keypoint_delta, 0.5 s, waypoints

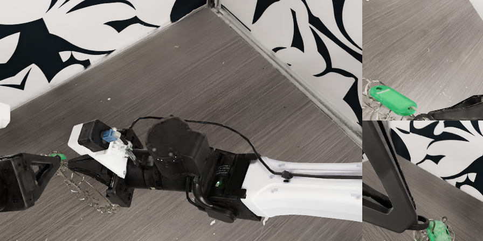R -161 521 226, -97 20 15, 15 0 99, 2. L -200 497 214, 44 65 62, 86 -50 -10, 17. Camera 753, 0 86 50, 100 0 0

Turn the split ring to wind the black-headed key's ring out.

R500500501501500505500500496 L499499507486506502513490500
